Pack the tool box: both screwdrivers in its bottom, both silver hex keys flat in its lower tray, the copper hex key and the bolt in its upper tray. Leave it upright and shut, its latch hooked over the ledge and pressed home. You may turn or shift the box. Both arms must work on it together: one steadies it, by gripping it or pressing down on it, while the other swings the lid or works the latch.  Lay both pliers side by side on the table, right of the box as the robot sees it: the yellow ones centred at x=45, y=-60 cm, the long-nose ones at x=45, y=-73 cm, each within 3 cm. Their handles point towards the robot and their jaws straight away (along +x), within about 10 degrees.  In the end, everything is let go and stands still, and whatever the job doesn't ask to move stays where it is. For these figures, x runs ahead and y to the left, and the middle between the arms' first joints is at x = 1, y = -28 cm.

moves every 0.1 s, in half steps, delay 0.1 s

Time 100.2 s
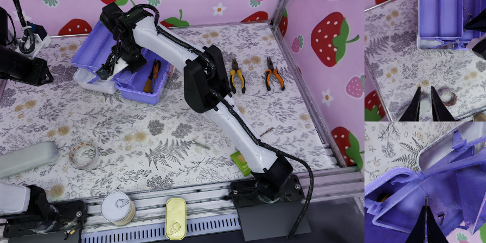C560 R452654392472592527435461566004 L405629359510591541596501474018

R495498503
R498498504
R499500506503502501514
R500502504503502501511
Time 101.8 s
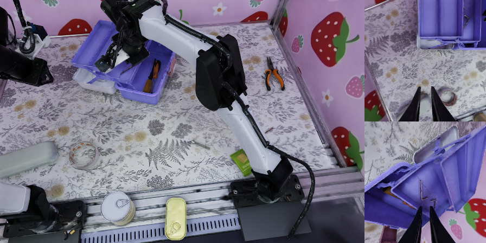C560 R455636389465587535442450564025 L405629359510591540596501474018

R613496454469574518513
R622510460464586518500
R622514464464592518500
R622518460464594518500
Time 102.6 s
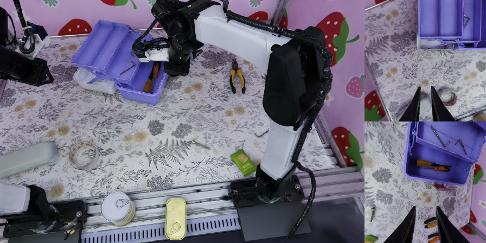C560 R496636372480593530519473594038 L406629359510591540596502472027

R613538451468598513500 L654512455488576515512
R612540452467598512500 L660514445486582519500
R611542447469598511500 L651522446487580520500
R608544447468598509500 L647526451490580521500
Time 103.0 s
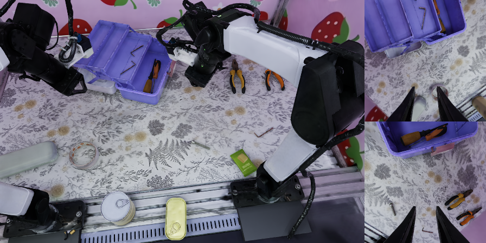C560 R515640365487595527563487576038 L434632351519595527574504433039

R605544444469598508500 L644532455492578522500
R603544446469598508500 L643532456494578520500
R601546447471598507500 L642536458495576522500
R598546446472598508500 L643538460497574521500
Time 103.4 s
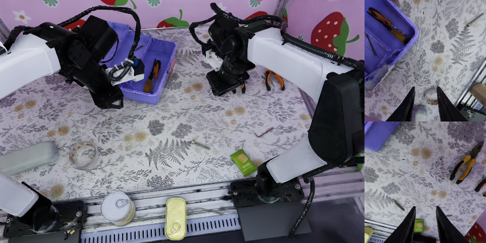C560 R533644358494597522593497538038 L460638343518598513537506407039

R593548445472598508500 L640544459497570521500
R589548445474596507500 L639548458497568521500
R582548447474596507500 L636554460497564521500
R579548449475596509500 L633560459497562521500
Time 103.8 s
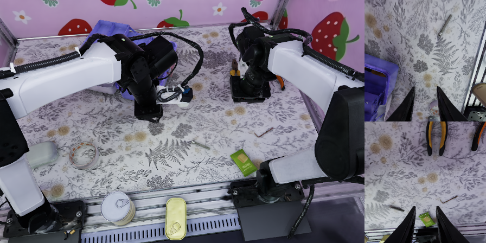C560 R547649352500599516600501494038 L484645337512599506503506400039

R576548448477596508500 L629566460497560521500
R576548448478596510500 L625568458495558522500
R575548450478594510500 L586572468496544519500
R574548452479594509500 L548576474496530517500
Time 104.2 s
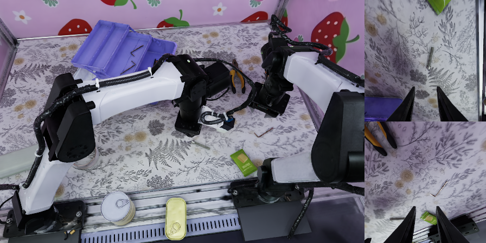C560 R563656344503600507581502441038 L513659331506600503468505406039

R553562464484574508500 L500566486495516515500
R532576472485554507500 L488554500498506508500
R511580484487530506500 L490544506
R500574493490516506500 L490546506
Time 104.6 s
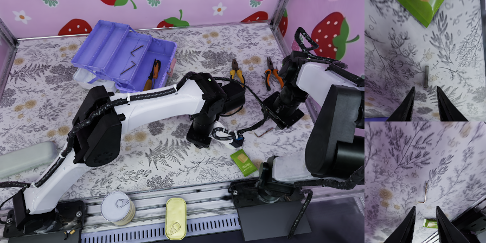C560 R570664339502600502557500418038 L514668327501600501461501408039

R497562499493508504500 L493530507
R497556499493504504500 L495518508
R497542495493502504500 L492514505
R496530493492502505500 L488512503
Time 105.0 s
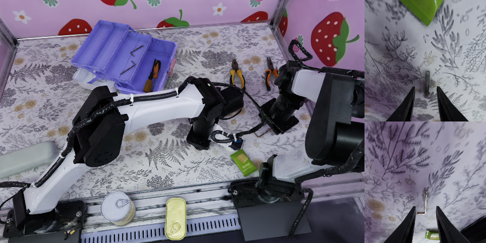C560 R570671340502600503555501416038 L515671328503600502461503408039

R496520491492502505500 L485514503497500507500
R494518487489502505500 L484514501497500507500
R494518483487502506500 L484512501497500507500
R493518481487500506500 L486510500499500506500
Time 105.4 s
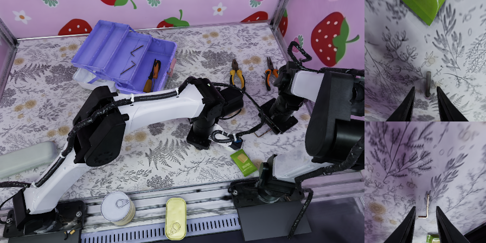C560 R571672341502600504555502416038 L514672328502600501461502408039

R494514483489500505500 L490504499
R497508488492500503500 L494502499
R498504489494500502500
R499502491
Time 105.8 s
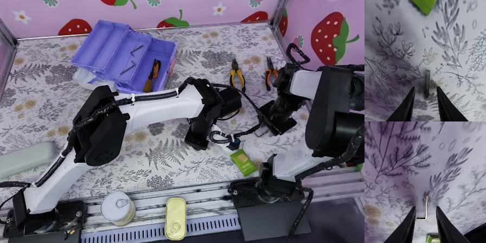C560 R570673340500600500554500416038 L513672328500600501460501408039

R498500494
hold
hold
hold
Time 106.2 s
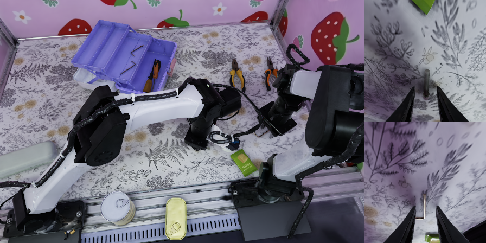C560 R570673339500600499554499416038 L513672328500600501460501408039

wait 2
L503504501
L503510501
L503510501
L503508501
L503506501499500498460
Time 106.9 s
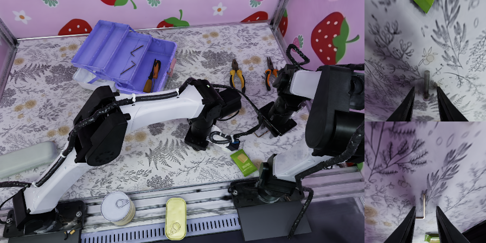C560 R570673339500600498554499416038 L513673328499600501460501408039

L502504499500500500460
L502504499500500500482
L502504499499500498494
L502504499500500500494
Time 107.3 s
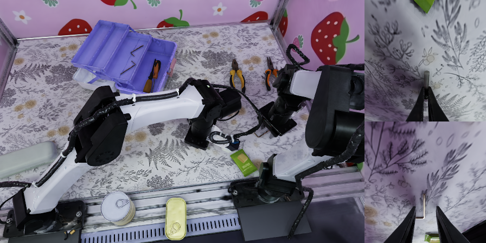C560 R570673339500600498554499416038 L513673328499600501460501408006

L502504499500500500494
L502478499
L502454499
L490418511501494497494
L481386522503486493494
L441382557505466490494
L413372590510446482494
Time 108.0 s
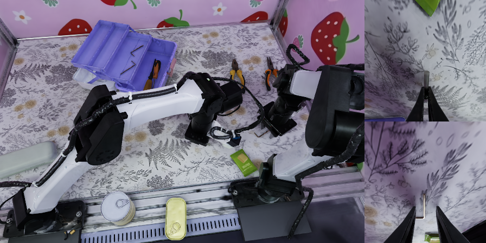C560 R570673339500600498554499416038 L511667331498600501464500407006

L393368614514434474494
L394376623519428471494
L403392622521428470494
L409404618521428470494
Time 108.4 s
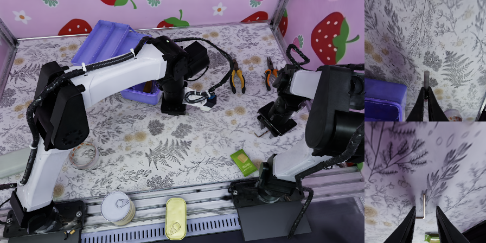C560 R570673339500600498554499416038 L490651351506600507501507400006

L408408619522428471494
L408406619524428470494
L404402624525428469494
L401398628528428470494
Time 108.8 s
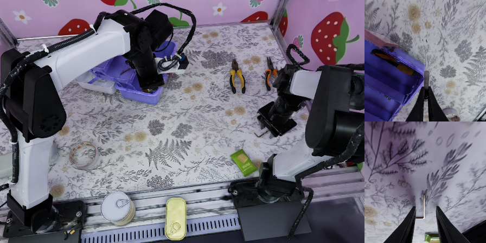C560 R570673339500600498554499416038 L475646367510598516533512406006

L405392630533430469494
L407388633536432467494
L414402622534440471494
L422416615530444473494
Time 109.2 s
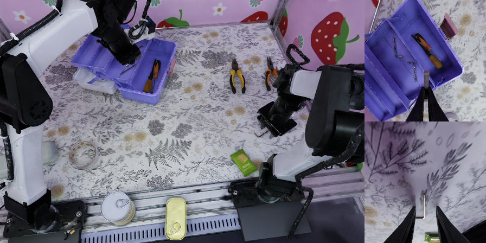C560 R570673339500600498554499416038 L455634389512594533569516429006

L428434610527450475494
L431448607524452478494
L439466597519458481494
L447480584514462484494
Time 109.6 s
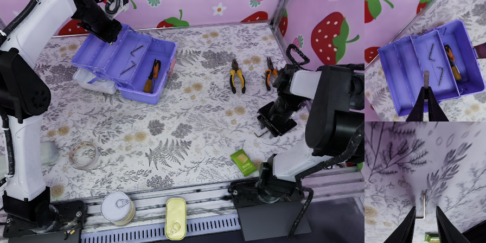C560 R570673339500600498554499416038 L442629405510589545585515450006

L473508553505476490494
L492530529498486494494
L503542512498494497494
L507542515502496496494
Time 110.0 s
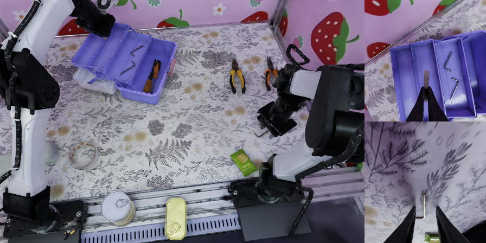C560 R570673339500600498554499416038 L437636412508590543590512459006

L507532519507496496494
L510504527516496495494
L511476531520498494494
L509476521516498495494
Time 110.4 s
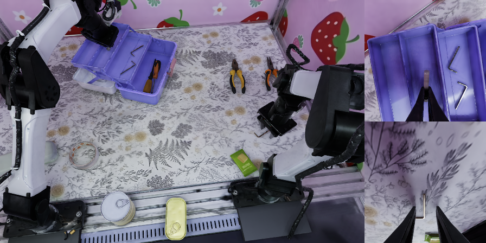C560 R570673339500600498554499416038 L437644412507591541590512459006

L508476516511498495494
L506476513509498496494
L508476512509498496494
L508476512509498496494
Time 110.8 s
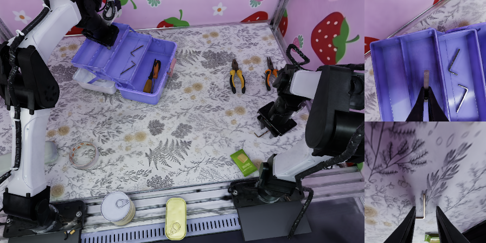C560 R570673339500600498554499416038 L437644413507590542591512459006

L505476511509498496494
L505478508508500497494
L504480507506500498494
L504482502
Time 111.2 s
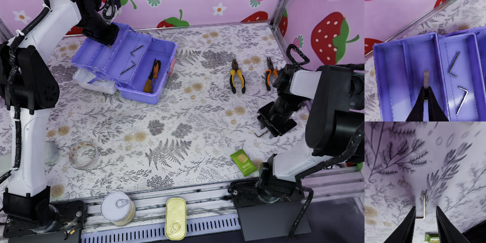C560 R570673339500600498554499416038 L438643414508589544591512460006

L504482502
L504482502
L501484502
L501484502
L501484502
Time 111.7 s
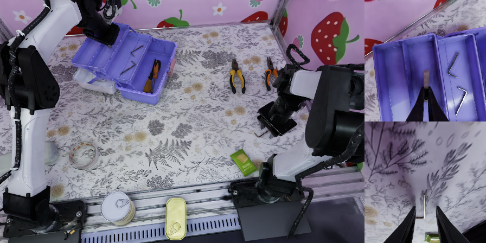C560 R570673339500600499554499416038 L438643414508589544591512460006

L499484503
L500486500
L500488500
L499494498
hold
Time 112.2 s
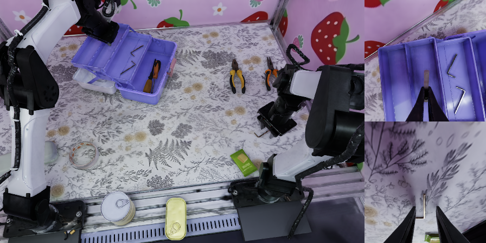C560 R570673339500600499554499416038 L438641414508588546591512460006

L499504498
L499506498
L499506498
L499506498
L499506498
L499506498
L499504498
L499504498
R500510500 L499510498
R500518500 L499518498
R499518498 L499516498
